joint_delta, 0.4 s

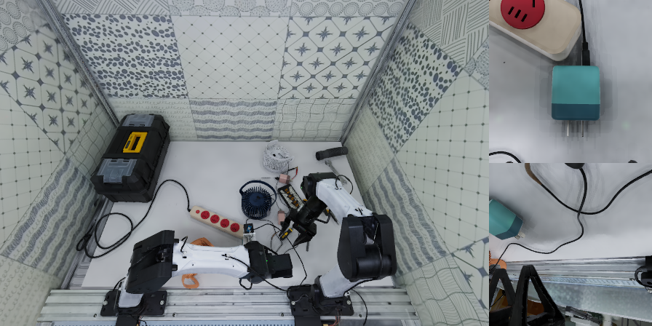R joints 4 91 62 -85 -31 26, 176 -203 126, -40 49 -78, -53 -81 -24, 50. L joints -84 118 88 -60 -31 -88, 136 -70 68, 48 7 -87, 11 -99 -2, 66. Camera -100 -50 884, 62 0 -78, 0 -100 0

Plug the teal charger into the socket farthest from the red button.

R500500500500500500499 L526512474560500538499
